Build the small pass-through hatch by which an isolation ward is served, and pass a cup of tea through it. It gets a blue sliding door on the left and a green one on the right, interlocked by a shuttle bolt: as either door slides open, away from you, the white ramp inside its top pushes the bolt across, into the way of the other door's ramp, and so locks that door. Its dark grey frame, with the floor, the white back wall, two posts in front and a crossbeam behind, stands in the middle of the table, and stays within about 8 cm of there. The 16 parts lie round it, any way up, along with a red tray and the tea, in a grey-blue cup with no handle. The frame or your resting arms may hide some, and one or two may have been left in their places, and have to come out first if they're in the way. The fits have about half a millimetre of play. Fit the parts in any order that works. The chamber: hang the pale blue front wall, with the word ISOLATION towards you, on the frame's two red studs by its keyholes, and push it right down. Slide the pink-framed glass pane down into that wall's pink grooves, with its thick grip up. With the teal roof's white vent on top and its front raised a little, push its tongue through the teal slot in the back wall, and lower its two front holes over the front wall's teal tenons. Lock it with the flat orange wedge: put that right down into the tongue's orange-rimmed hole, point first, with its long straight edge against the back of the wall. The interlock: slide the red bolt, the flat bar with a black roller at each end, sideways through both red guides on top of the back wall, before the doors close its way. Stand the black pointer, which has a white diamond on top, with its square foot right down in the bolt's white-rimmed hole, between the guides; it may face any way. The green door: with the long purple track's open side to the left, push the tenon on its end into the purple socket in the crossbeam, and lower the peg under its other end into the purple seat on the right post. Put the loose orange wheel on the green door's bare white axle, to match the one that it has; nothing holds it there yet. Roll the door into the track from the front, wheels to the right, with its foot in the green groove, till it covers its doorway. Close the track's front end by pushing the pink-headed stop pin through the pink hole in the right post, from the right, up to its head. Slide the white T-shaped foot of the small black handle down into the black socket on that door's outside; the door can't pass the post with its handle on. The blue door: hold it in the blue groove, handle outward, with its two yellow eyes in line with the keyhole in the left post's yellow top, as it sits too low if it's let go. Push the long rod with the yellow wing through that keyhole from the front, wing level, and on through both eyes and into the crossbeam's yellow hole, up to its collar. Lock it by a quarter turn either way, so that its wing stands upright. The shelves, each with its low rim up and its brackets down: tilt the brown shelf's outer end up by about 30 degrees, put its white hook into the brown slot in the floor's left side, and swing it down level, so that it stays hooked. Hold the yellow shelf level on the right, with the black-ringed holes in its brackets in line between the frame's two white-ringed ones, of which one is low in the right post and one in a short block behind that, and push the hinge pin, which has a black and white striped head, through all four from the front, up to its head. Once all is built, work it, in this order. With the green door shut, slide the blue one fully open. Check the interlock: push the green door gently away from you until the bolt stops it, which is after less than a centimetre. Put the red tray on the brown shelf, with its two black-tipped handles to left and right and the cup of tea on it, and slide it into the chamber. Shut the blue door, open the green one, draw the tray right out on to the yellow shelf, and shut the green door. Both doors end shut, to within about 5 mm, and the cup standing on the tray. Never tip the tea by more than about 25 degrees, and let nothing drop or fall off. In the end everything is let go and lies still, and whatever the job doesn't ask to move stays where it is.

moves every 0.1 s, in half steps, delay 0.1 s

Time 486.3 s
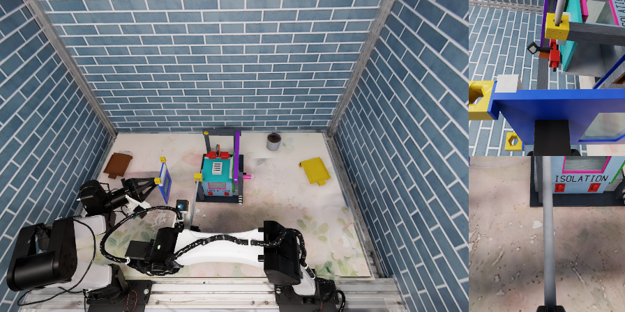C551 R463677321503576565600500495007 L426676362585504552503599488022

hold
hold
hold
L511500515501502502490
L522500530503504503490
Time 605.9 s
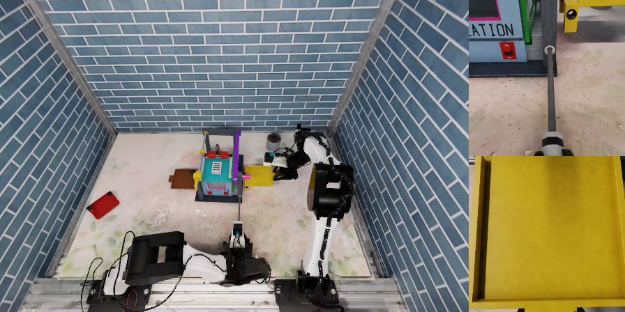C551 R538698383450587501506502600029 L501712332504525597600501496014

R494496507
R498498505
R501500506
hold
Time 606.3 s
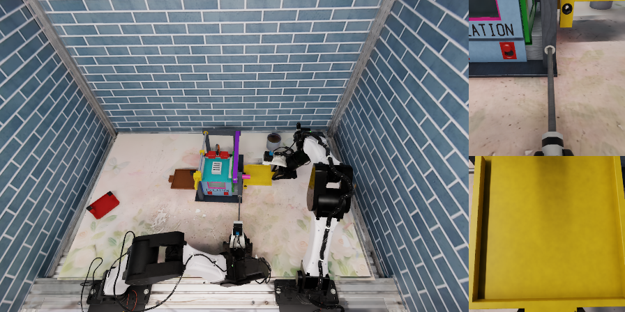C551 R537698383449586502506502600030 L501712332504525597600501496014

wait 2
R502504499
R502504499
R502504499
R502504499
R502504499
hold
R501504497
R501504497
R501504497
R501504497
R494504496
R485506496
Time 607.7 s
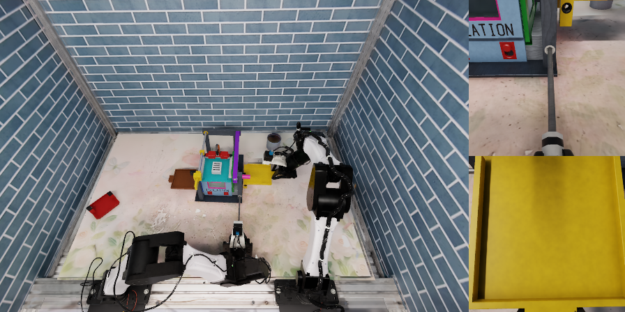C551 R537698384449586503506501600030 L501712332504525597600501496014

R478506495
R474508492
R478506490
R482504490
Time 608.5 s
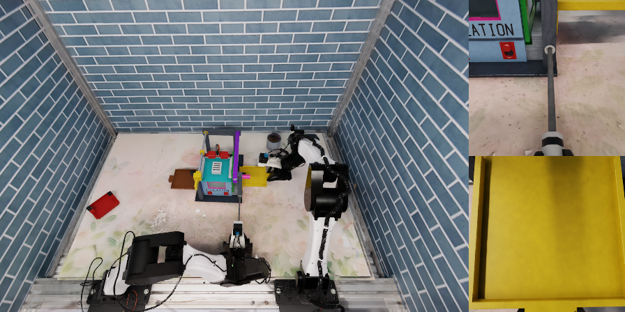C551 R533701383448585502506502600030 L501712332504525597600501496014

R500490489
R500490489
R500494489
R500498489
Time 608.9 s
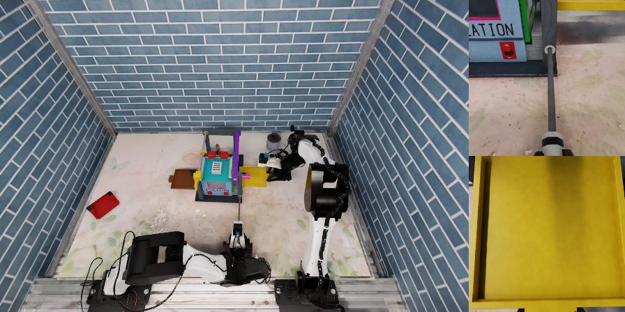C551 R532701383448585502506502600030 L501712332504525597600501496014

R501504493
R502508495
R502506495
R502506495
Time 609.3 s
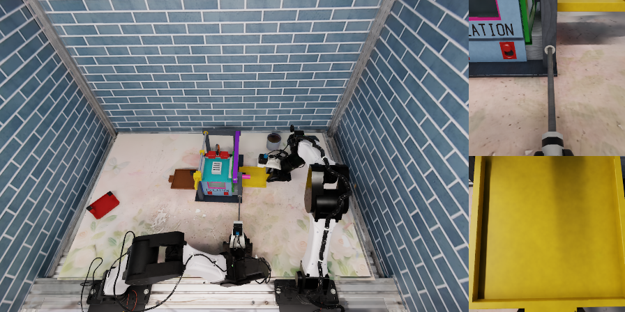C551 R532701383448585503507501600030 L501712332504525597600501496014

R502506495
R502506495
R502506495
R502506495
R502506495
R502506495
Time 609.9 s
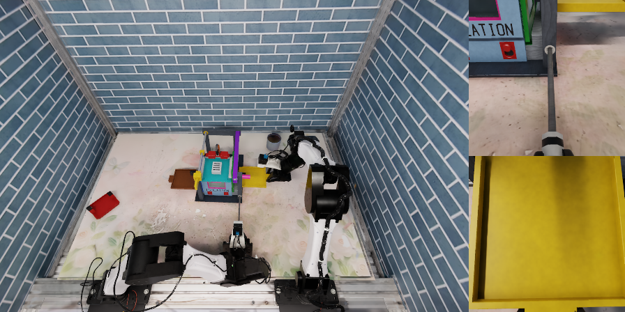C551 R532701383448585503507500600030 L501712332504525597600501496014

R502506495
R502506495
R500504496
R500504496
R500504496
R500504496
R500504496
R500504496
R500504496
R504504494
R506504493
R507504490
R508504490
R507504490
R507504490
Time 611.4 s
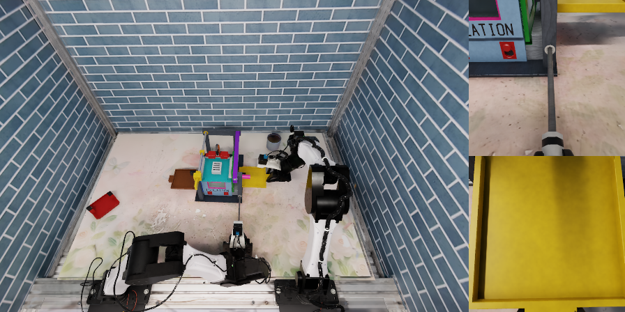C551 R532701383448586504507500600030 L501712332504525597600501496014

R507504490
R507504490
R507504490
R507504490
R507504490
R507502490
R506502493
R500496496
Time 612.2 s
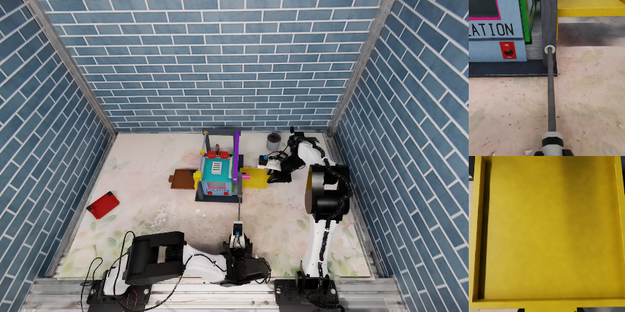C551 R533702382450587503508501600030 L501712332504525597600501496014

R498494495
R498494495
R498496495
R498496495
R498496495
R498496495
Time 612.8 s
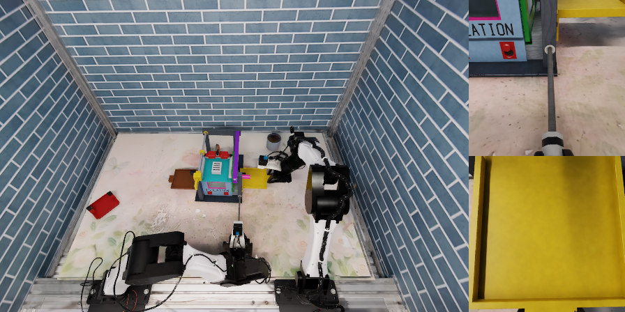C551 R533702382450587503507501600029 L501712332504525597600501496014

R498496495
R498496495
R493498499
R490502502
R490510502
R495518502
R495524502
R495530502
R495532502
R494538505
R494542505
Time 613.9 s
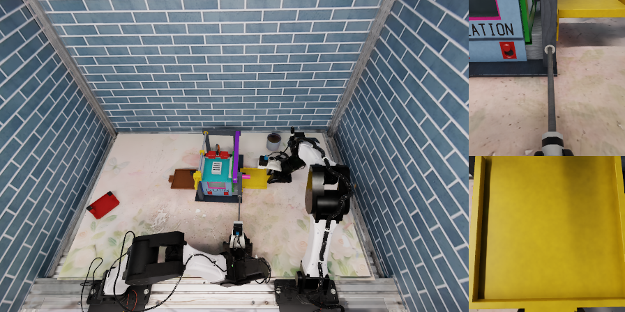C551 R533702382449586503507500600029 L501712332504525597600501496014

R494542505
R491538504
R489536505
R489534505
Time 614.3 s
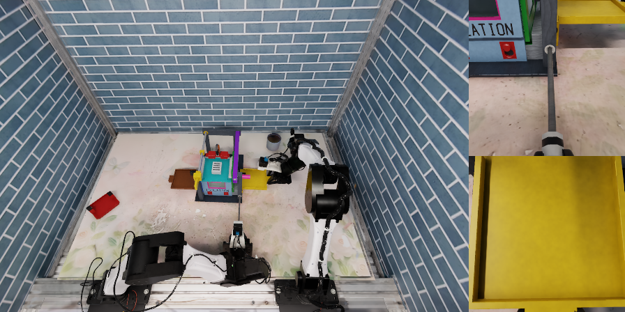C551 R533704382449586503507500600029 L501712332504525597600501496014

R489532505
R491528504
R491528504
R491522504
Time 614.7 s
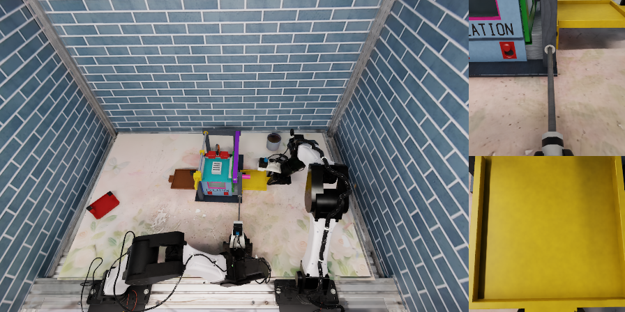C551 R533707382449586503506501600029 L501712332504525597600501496014

R491512504
R492506501
R492504501
R492504501
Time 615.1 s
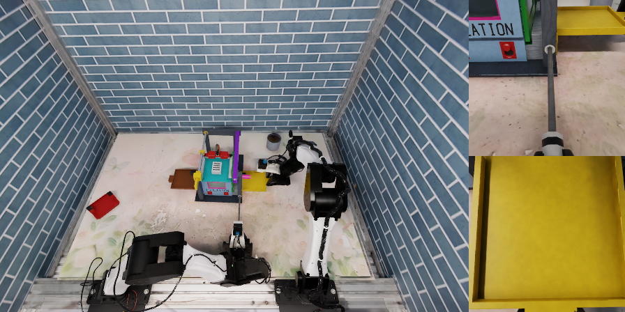C551 R533708382450586503506501600029 L501712332504525597600501496014

R495500502
R496500502
hold
R498496501
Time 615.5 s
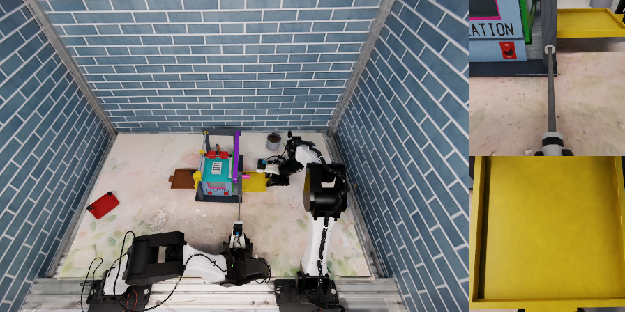C551 R532709382450587502506501600029 L501712332504525597600501496014

R498498501
R498496501
R498496501
R498496501
R498496501
R498496501
R498496501
R496496502
R496494502
R496494502
R496494502
R496494502
R496494502
R496494502
R497494503
R497494503
R496494502
R497494503
R497496503
R496496502
R498496501
R499496503
R497494503
R496492502
R498492501
R498494501
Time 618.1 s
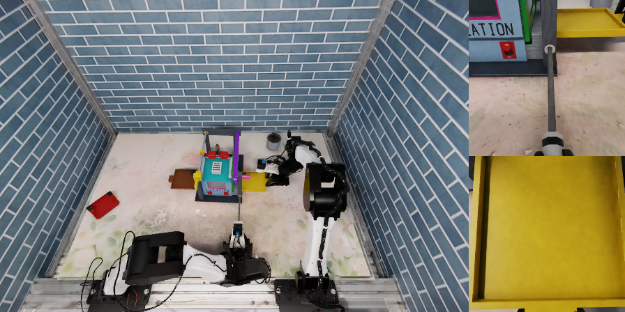C551 R532709382450587502507502600029 L501712332504525597600501496014

R498494501
R498494501
R498494501
R498494501
R498494501
R498494501
R498494501
R498494501
R498494501
R498494501
R498494501
R498494501 L498498505
R498496501 L498498510498500501500
R498496501 L498498514
R498496501 L500498515
R498496501 L500496520
R498496501 L501496522
